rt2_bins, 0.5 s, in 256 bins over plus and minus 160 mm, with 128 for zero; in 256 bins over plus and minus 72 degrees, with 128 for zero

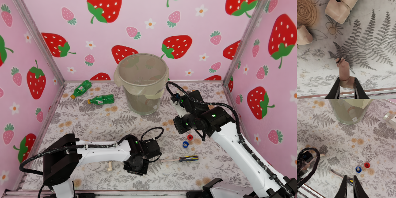R 255 -171 242, 49 25 -83, 47 -89 1, 12. L 119 16 37, -1 1 -100, -23 -97 -1, 23. Camera -146 -43 875, 64 0 -76, -1 -100 -1

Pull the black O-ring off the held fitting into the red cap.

0 128 128 128 128 128 128 224 170 95 156 99 102 82 221
